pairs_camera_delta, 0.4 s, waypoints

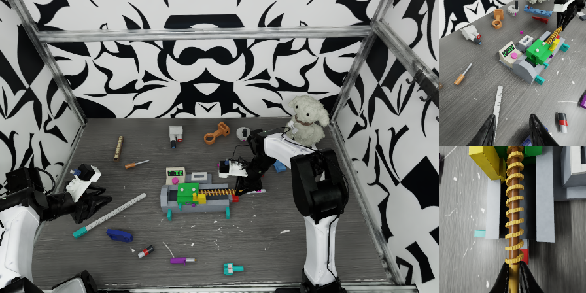R 64 155 907, -48 72 51, -3 -59 80, 10. L -333 141 752, 60 -6 80, 67 57 -47, 34. Camera 861, 0 -64 -77

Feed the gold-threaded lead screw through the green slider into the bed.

R: position x=-6 y=+0 z=+0 rotation rx=-0.4 ry=+0.8 rz=-0.2 grip=-10 | L: position x=+0 y=+0 z=+0 rotation rx=-0.1 ry=+0.1 rz=+0.2 grip=-1
